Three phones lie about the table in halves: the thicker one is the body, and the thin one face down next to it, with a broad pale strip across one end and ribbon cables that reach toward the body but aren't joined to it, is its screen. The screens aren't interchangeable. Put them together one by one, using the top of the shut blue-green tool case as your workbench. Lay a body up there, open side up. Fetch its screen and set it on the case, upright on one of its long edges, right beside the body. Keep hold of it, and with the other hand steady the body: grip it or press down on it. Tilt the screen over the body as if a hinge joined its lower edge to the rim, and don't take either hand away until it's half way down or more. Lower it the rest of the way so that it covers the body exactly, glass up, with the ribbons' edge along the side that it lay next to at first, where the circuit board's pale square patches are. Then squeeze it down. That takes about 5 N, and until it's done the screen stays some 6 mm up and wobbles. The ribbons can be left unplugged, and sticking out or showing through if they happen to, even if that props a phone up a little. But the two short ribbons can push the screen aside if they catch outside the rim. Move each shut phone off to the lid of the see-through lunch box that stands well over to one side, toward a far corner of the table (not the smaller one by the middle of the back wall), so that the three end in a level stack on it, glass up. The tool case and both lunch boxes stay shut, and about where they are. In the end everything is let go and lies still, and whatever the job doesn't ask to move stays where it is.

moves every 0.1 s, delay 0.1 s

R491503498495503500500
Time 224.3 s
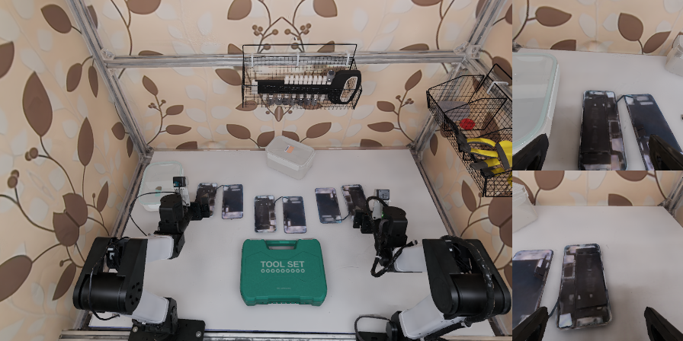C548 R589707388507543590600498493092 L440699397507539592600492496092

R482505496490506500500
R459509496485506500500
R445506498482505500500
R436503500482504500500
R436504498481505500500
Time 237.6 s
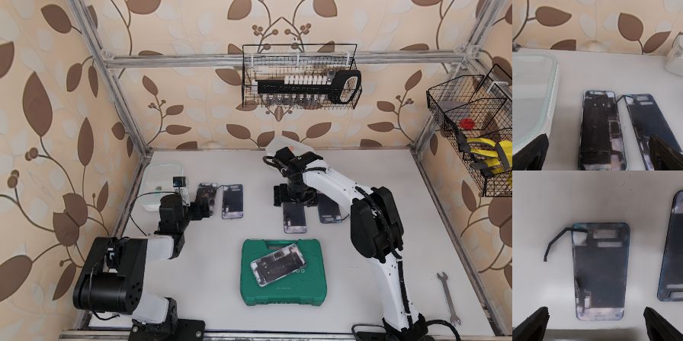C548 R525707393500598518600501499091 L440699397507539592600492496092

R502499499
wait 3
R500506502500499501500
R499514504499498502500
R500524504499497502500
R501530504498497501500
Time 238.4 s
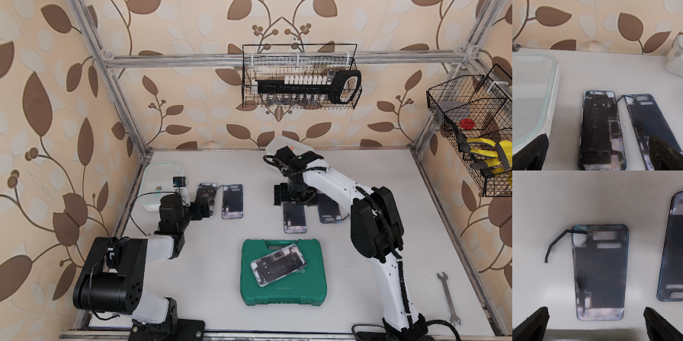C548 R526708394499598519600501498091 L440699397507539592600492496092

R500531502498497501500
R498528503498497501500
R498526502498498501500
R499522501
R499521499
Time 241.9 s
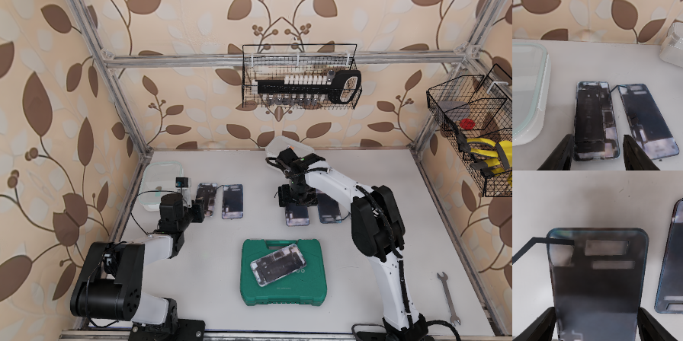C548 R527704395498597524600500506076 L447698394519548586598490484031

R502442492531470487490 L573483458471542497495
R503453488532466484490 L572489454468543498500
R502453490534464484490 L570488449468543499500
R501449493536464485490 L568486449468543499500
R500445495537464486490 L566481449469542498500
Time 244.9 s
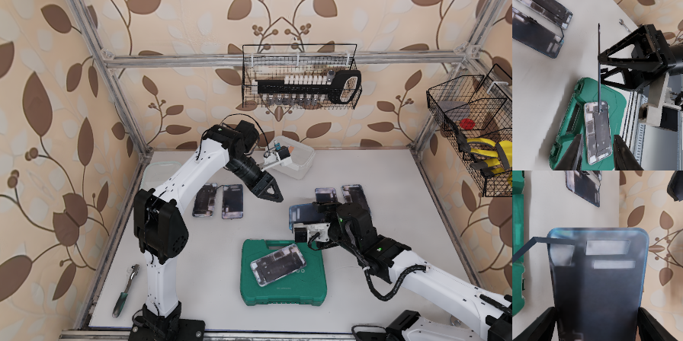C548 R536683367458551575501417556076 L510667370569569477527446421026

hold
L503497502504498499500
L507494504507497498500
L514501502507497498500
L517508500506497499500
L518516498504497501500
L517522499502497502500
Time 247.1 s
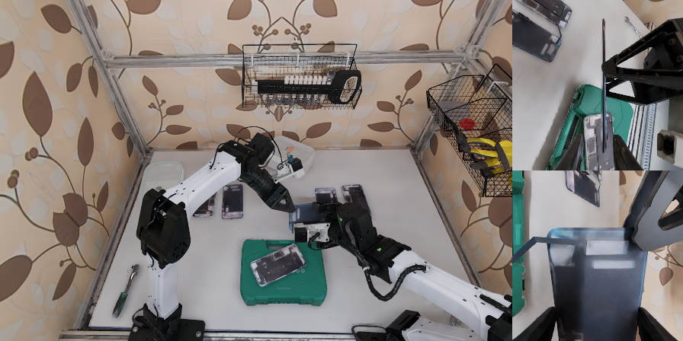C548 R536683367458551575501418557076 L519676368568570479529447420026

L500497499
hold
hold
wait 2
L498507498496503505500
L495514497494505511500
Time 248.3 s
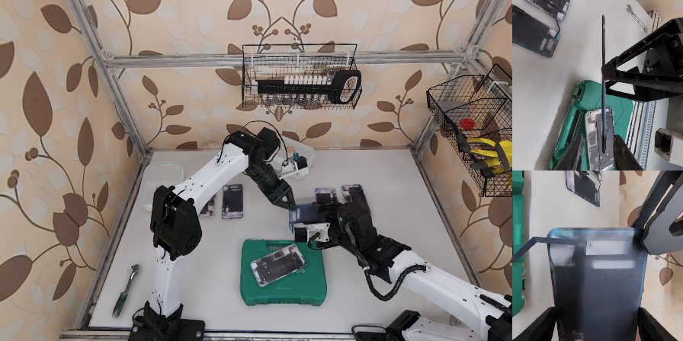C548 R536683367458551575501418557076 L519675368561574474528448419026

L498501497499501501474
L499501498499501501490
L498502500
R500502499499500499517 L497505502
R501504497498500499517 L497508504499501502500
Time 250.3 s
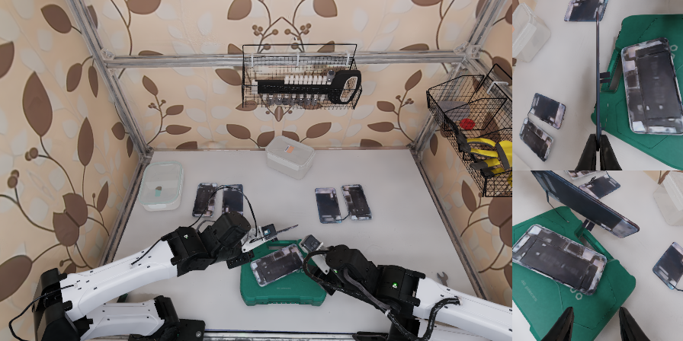C548 R532690335456566561569482570035 L489685347542573554531544416002

R507526481485513508476 L507517500504498493498
R507523485489509505494 L512513499491499491498
R507521488491507502500 L514508497482500489498
R509519493495505499500 L514500497474501486498
R510517496497503497500 L513498495469502485498
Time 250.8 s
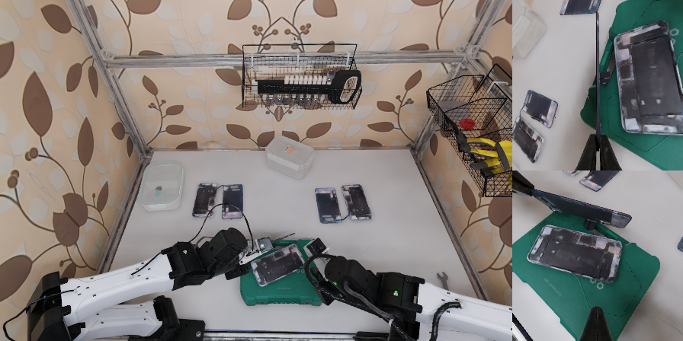C548 R531693330453568556578502563000 L488693345543573553534541415002

R510517498498501495500 L510496494467502485498
R510516498499501494500 L509495494468502485498
R510516498499500494500 L506495496477502488498
R509516497499500495500 L504494498486501490498
R510516498499501495500 L505494497493502493498
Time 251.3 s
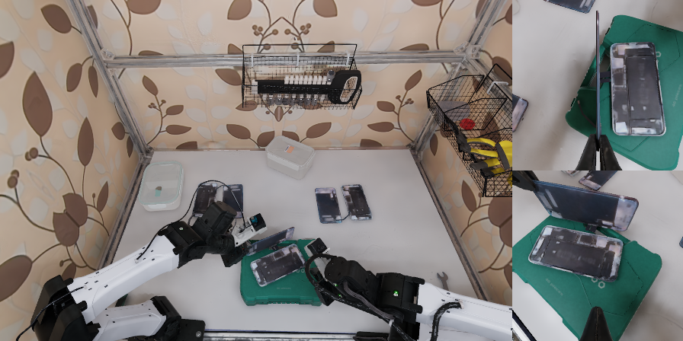C548 R532694330454569556579503562000 L488692346554579529542505409002

R508513498499500495500 L505494499496501495498
R506507499500500497500 L506494500498501496498
R503503500 L505493502499501497498
R502502500 L505493503500500497498
L505493504500500497498
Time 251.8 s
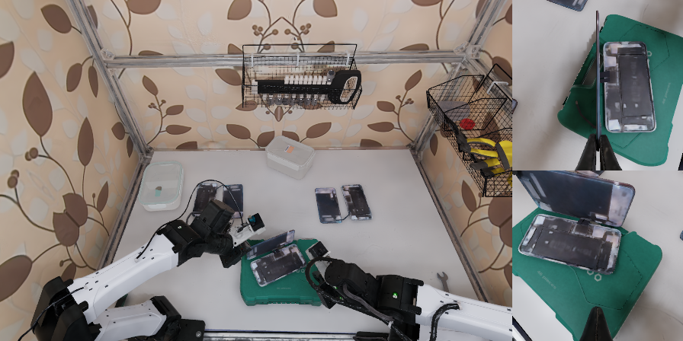C548 R534697329456571555579502561000 L488692345556579526541501409002

L505493504500500497498
L505494504
L504496503
L502498502
L502499502
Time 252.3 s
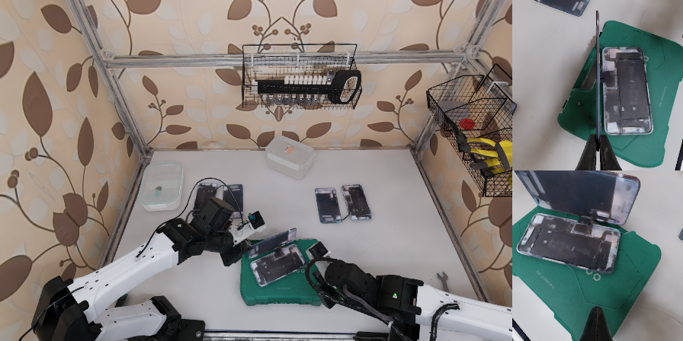C548 R534697329456571555579501561000 L489690345557578525541500409002

L501499502
L501499502
L501498502
L501499502
hold
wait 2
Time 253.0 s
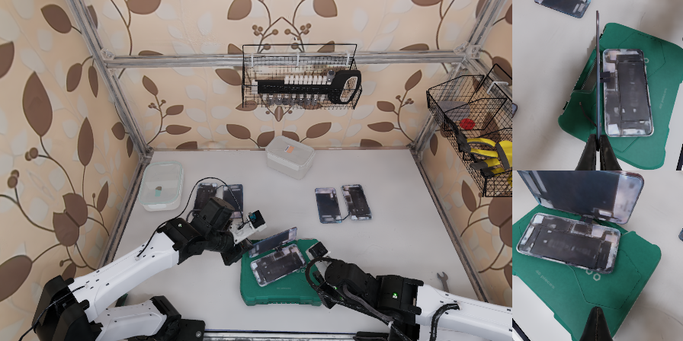C548 R534697329456571555579501562000 L490690346558577526541500409002

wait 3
R490495508501498503500 L497496499502499500498
R480490515502497505500 L495493498503499499498
R472493526502497506500 L496494499504498498498
R467495530503496506500 L496496499504498499498
R470490525503496507500 L496501500
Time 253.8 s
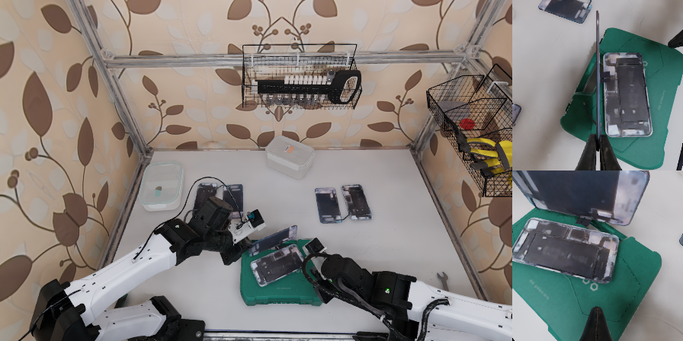C548 R532700333458572555579500561000 L490688346560575528541501409002

R474491521503496507500 L497512499500499502498
R477490519503498508500 L497517498
R481495517502499506500 L497519497498500503498
R485499512502499505500 L496518497497500503498
R487498509502499506500 L496515497498500503498
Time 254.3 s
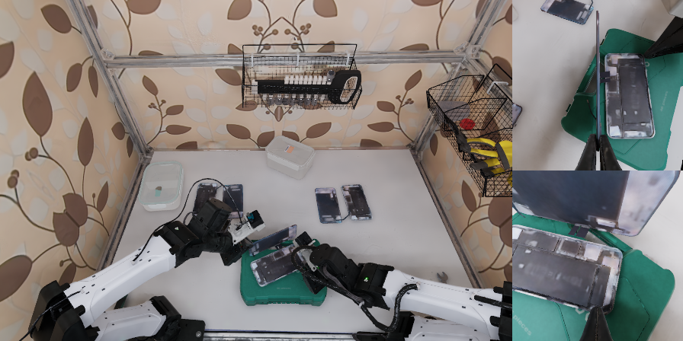C548 R527704340458572555579499562000 L490689346560575529542502409002

R489499507502500505500 L496514496498500503498
R493504504500500503500 L496513495498500503498
R496506501 L496512495498500503498
R497506500499500501500 L496512495498500503498
R498507500 L495512495498500503498
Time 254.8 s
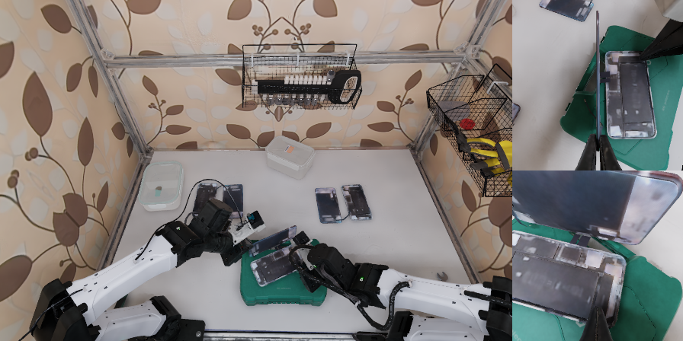C548 R526705341457571556579500562000 L490690346559576528542501409002

R497506500499500501500 L495512495498500503498
R497505500 L495512495498500503498
R498505500 L495512495498500503498
R499505500 L495512495498500503498
R499505499 L496509495
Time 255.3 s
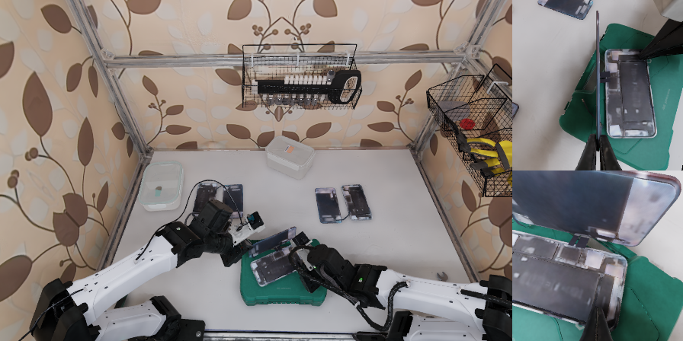C548 R525706341456570556579500562000 L489692346559576528542501409002

R499505499 L498505497
R500505499 L498503498
R500505498 L498503499
R501504498 L497503499
R501504498 L497503499
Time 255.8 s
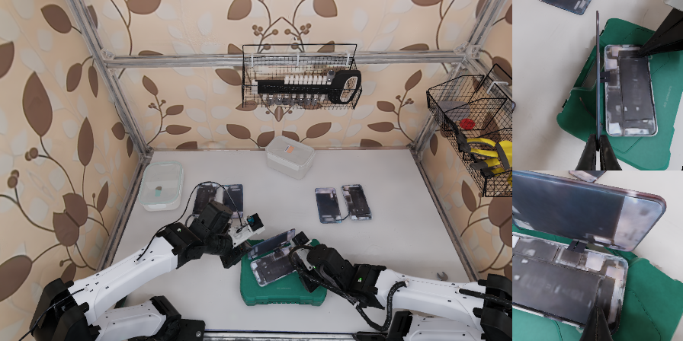C548 R525706342456570556579500562000 L489693345558577527542501409002

R502504498 L498503499
R502504498 L498502499
R502504498 L498502499
R502504498 L498502498
R502504498 L498502498
R502504498 L498502498
R502504498 L498502498
R502504498 L499502498
R502504498 L499502498
R502504498 L499502498
R502504498 L498502499
R502504498 L499502499
R502504498 L499502499
R502504498 L499502499
R502504498 L499502499
R502504498 L499502499
R502504498 L500493500502499501498
R502504498 L501484501505498501498
R502504498 L501481501508497502498
R502504498 L502481503510496502498
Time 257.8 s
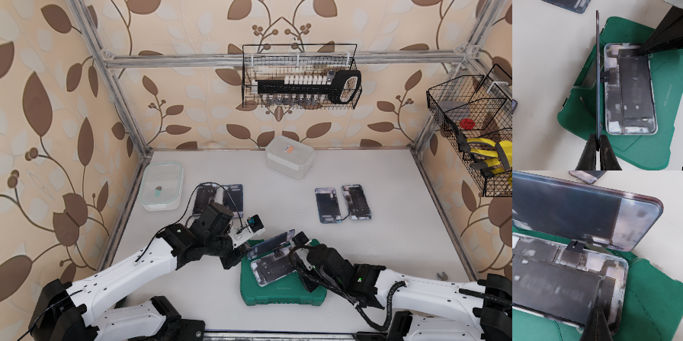C548 R525706342456570556579500562000 L488692345556578529542503409002

R502504498 L505479504516494501498
R502504498 L507477505521493501498
R502504498 L510479503526493503498
R502504498 L511481503529492503498
R502504498 L513484501531492503498
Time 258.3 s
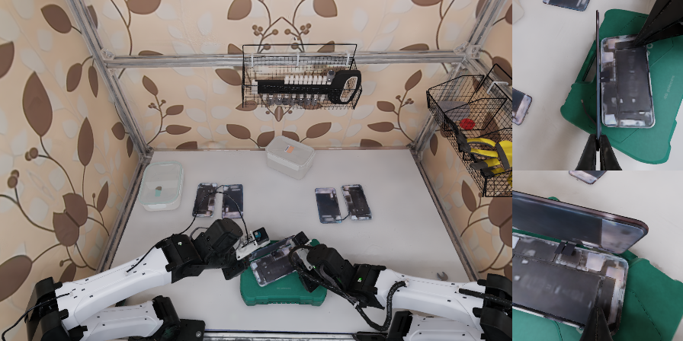C548 R525706342456570556579500562000 L489691340547578541540523411002

R502504498 L515484500532492502498
R502504498 L515486499531492501498
R502504498 L517487498531493500498
R502504498 L517490496529495499498
R502504498 L518491495527496498498
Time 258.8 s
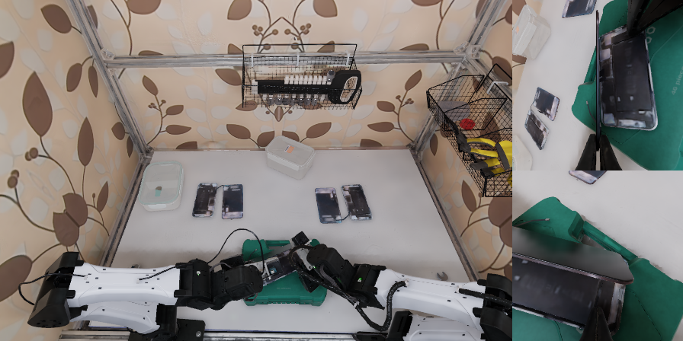C548 R525706342456570556579500562000 L491694334535566566531559425002

R501497499499500500500 L517491495522497496498
R500490500500500501500 L517491494518498494498
R497478502502501504500 L515491495515498493498
R494466504505502506500 L514492496512498493498
R499457501506503507500 L513493498511498493498
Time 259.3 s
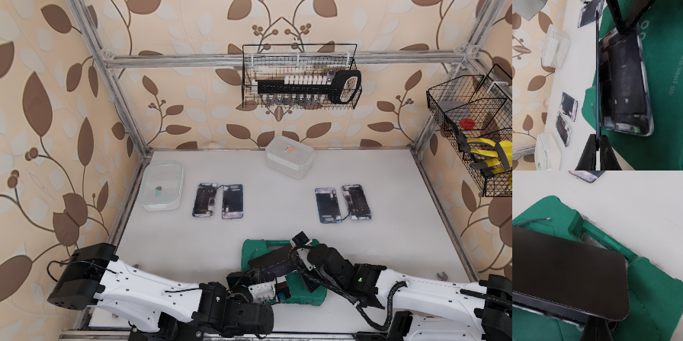C548 R525706341456571555579501562000 L493696331531550580522579442002

R501449498508503509500 L512493498510498493498
R510454488507503508500 L510493498512497494498
R519465478504503504500 L510494498514497495498
R521474476502502502500 L510495498516497497498
R521481477 L510494497518498498498
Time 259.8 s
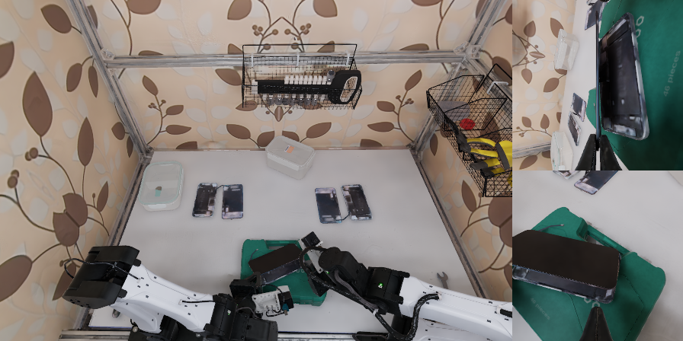C548 R529697335453568557579503562000 L494698330529541587517587454002

R514490486501502499500 L508498498516499499498
R507496493500501498500 L507502498514499500498
R502496501 L506499499509499498498
R499491503503501501500 L506497499505499496498
R497487504504501503500 L506494499502499495498
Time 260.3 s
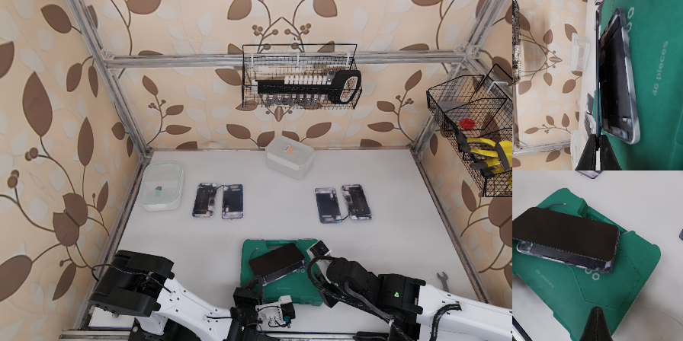C548 R534697329456572554578501562000 L495701329527528592510594469002

R496485504504501504500 L506494499501499495498
R495484505505501505500 L506494500501499495498
R495484505505501505500 L507494500501499496498
R495484505505501505500 L507495500501500496498
R495485504504501505500 L507495499501500496498
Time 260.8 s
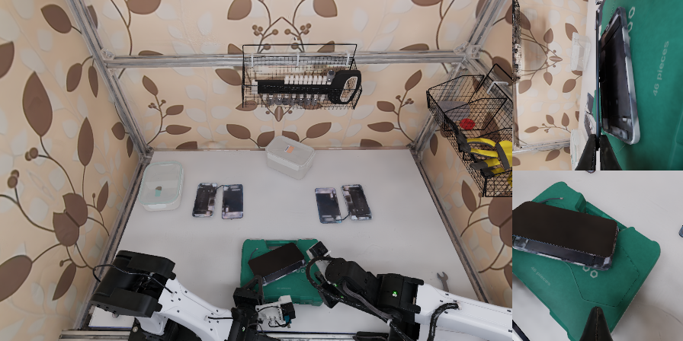C548 R535698329457572554579500562000 L495701329526528592511594469002

R494487503503500504500 L505495499501500496498
R495490503502500503500 L504495500501500496498
R496493502 L503496500501500497498
R498498501 L502497500
L501498500
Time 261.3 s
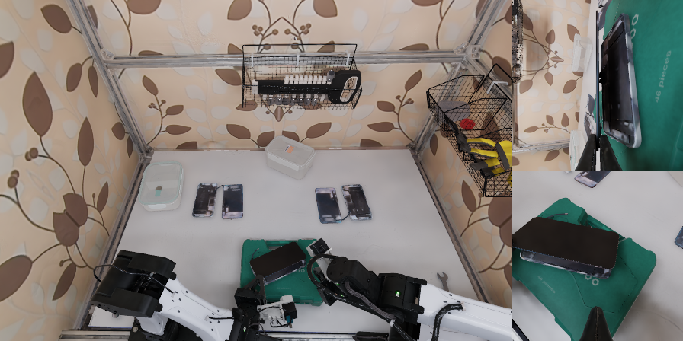C548 R534694330455569557579501561000 L496700329527526593513594469002

hold
hold
hold
hold
hold
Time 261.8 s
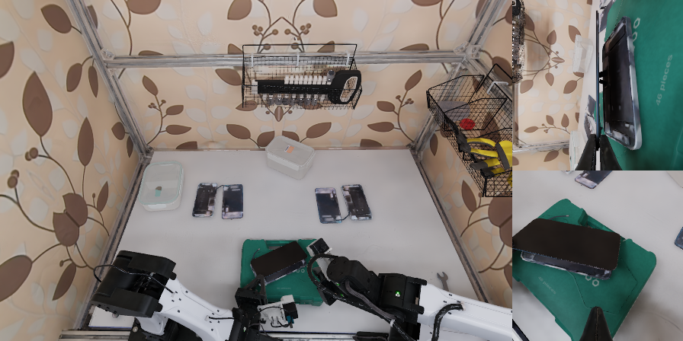C548 R533694330455569557579502561000 L496700329527526593514594470002

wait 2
R496502500495499497500 L499500500503499500498
R492504500489498493500 L498499500506499500498
R485505503483498489500 L498503499510499502498
R484512504479498484500 L499507498512500504498
R485513503477498482500 L500510496512500505498
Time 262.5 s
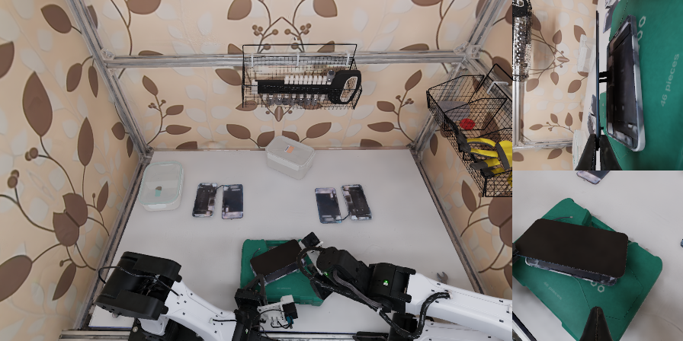C548 R529693333459576550579502561000 L496700329526520594514596475002

R487513501476498482500 L500510496511500505498
R488509501476498482500 L500508497508500504498
R490510500475498481500 L498508498505501504498
R493512498474498480500 L496504499502500502514
R495512497474498479500 L496501499500500501507
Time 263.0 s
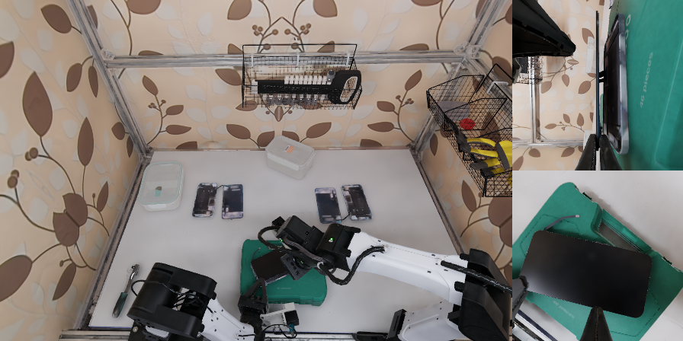C548 R517695338476593528579502561000 L497703328526511596510599486003

R495508497475498480500 L495500495499502502500
R494504498476498482500 L493500491498504502500
R495506498480499485500 L491499484498508503500
R496510498483499488500 L488498480499510504500
R503520494488499490500 L487501482500509506500
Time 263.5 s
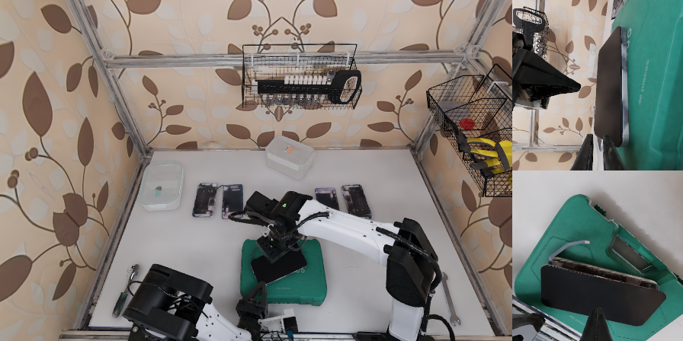C548 R506695345490599509579502562000 L497701324533509594513598486008

R507527494493500493500 L488505486501507507500
R513530491494500493500 L488507495501503508500
R515532490494500493500 L490509500501500508500
R518533488492500491500 L490510504502499508500
R520535486490500489500 L491510504501499508500
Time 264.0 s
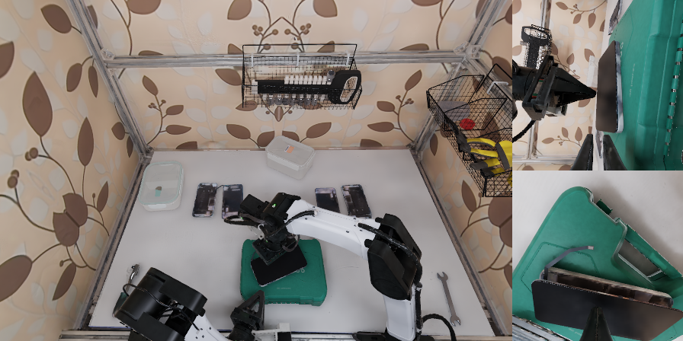C548 R505702344495600504579501562000 L497701318541509591512598485008

R521532485490500488500 L492508503501499508500
R522529484490500488500 L492508503501499507500
R523526484490500489500 L493507503500498507500
R522525485491500489500 L493507503500498507500
R521522486491500490500 L493507502500499506500
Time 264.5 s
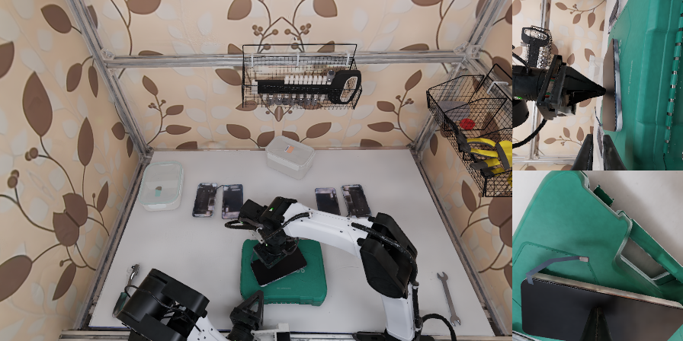C548 R506706344498600502579500562000 L496701319541509591510599486008

R521522486491500490500 L495506502499499505500
R521522486491500490500 L496505502499499503500
R521522486491500490500 L497504501499499503500
R521522486491500490500 L499502500
R521522486491500490500
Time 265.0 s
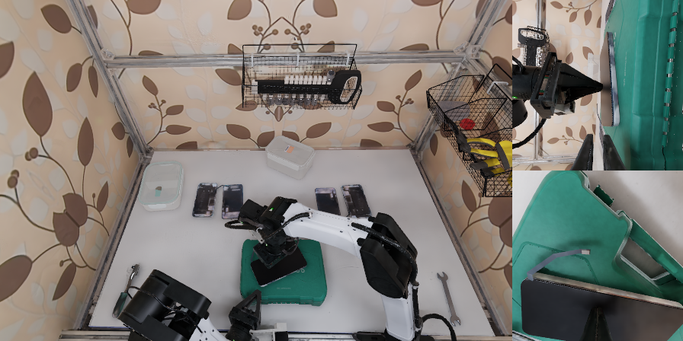C548 R506706344498600502579500562000 L494702319540510591505599487008

R521522486491500490500
R521522486491500490500
R521522486491500490500
R514507490495500494500 L501493502500500501500
R508491495499500498500 L501487505500499503500
R506477497501500500500 L502480508493499502540
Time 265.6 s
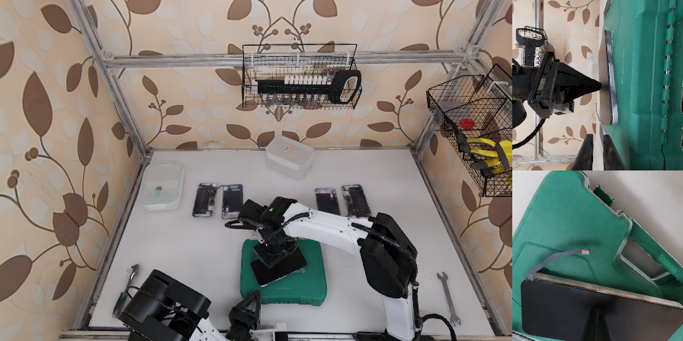C548 R506706344498600502579500562000 L494702319540511591503599487008

R504462499502500502500 L503476511487499500540
R513457504502501501540 L509482513474497497540
R525459506501502499540 L519491510464497495540
R543476519501505498540 L521502510458496496536
R556490534502509499540 L521505509454496496517
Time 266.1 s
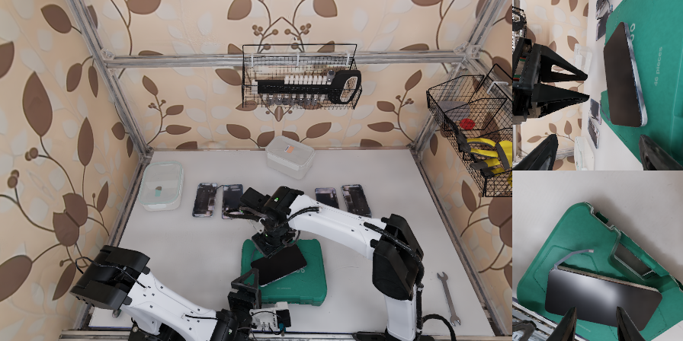C548 R505695347492599507579502561042 L494695325533533588508592462081

R567502542502511498540 L521506507452495494500
R570509543502512498527 L521506506452495494500
R568517541500511497511 L522504505453495492500
R566523540498510497500 L521501504454495491500
R565517542499510498500 L521500504458496491500
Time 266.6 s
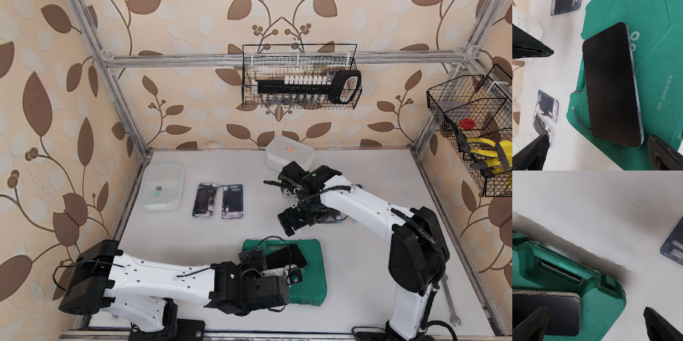C548 R530696367493599512590500544091 L499696333525575562524557421090

R563513544501510500500 L520499503462496491500
R563515543500510500500 L519495503468497490500
R562517542499510500500 L519491504473498489500
R558516539499510500500 L517489505478498490500
R555515537499509501500 L517490506482498491500
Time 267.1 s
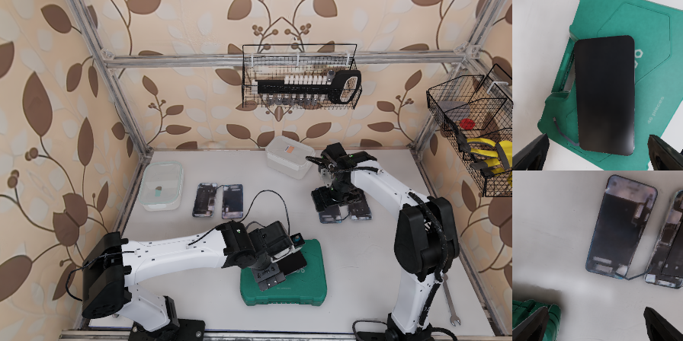C548 R556700387497598518597499524091 L503696338526592529539518410090

R548513531498508501500 L515492505487499492500
R544513526497507501500 L513493505491500493500
R536513520496506502500 L510495503496501494500
R531513514496506502500 L510496502499502495500
R525512510496505502500 L509496502500502495500
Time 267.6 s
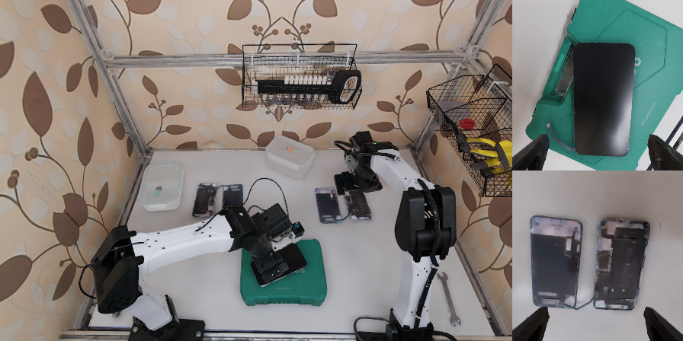C548 R576702403500598521599498510091 L504696339527595516543503410090

R520511507496504502500 L509496502501502496500
R514513501495502502500 L509496502501502496500
R509516495493501502500 L509496502501502496500
R505516491493500502500 L509495503501502495500
R502513491493499502500 L509495503501502495500
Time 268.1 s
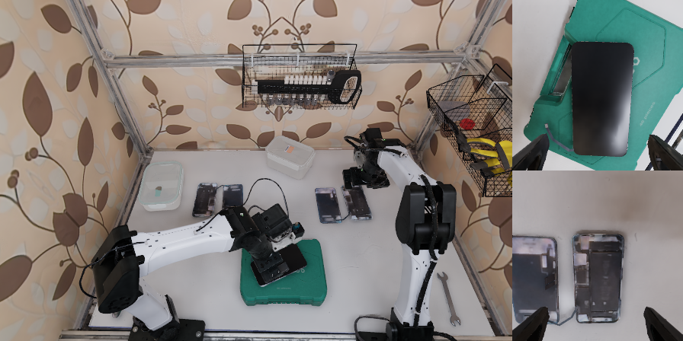C548 R583704408501598522600498504091 L504696339527595516543503410090

R501510491494499502500 L509495503501502495500
R501509491494499502500 L509495503501502495500
R501510491495500502500 L509495503502502496500
R501510491495500502500 L508495504502501496500
R501509491495500502500 L506496504502501497500
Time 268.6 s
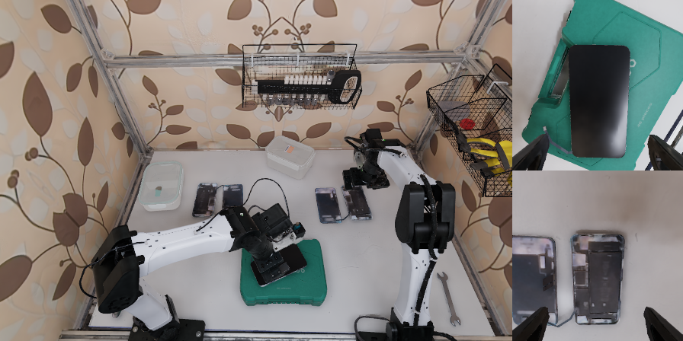C548 R583705408501598521600498504091 L505696339529595515542502409090

R500508492495500501500 L504497502
R499507493496499501500 L502497502
R499504495 L501498501
R499501498
hold
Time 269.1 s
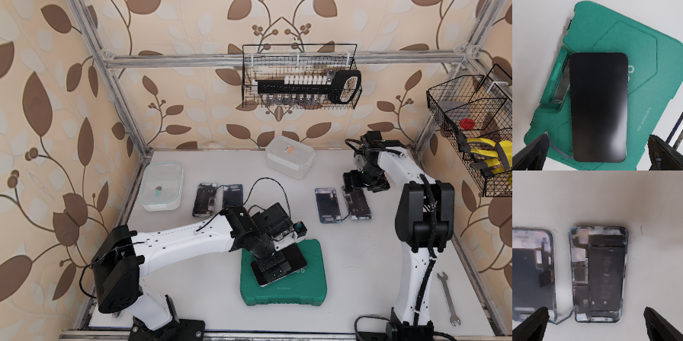C548 R583707406499598517600500505091 L507695340531594516541502409090

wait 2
L503505501499499499500
L507512502499499497500
L509522503499499498500
L507532502
L503532500498499501500
L501528499498498501500
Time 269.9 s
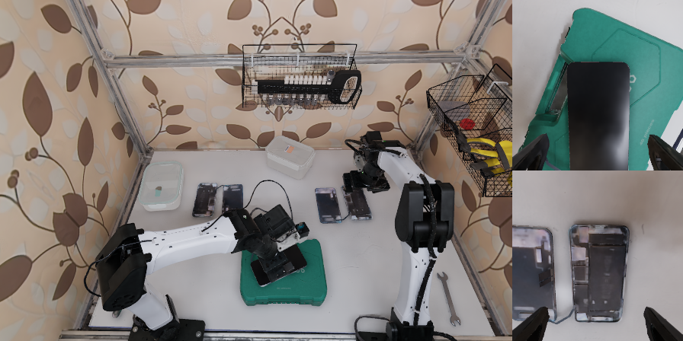C548 R583707406499599517600500505091 L509700341533593516541501409090

L500522499
L499518499
L498519498498499502500
L497518498498499502500
L497520498497499502500
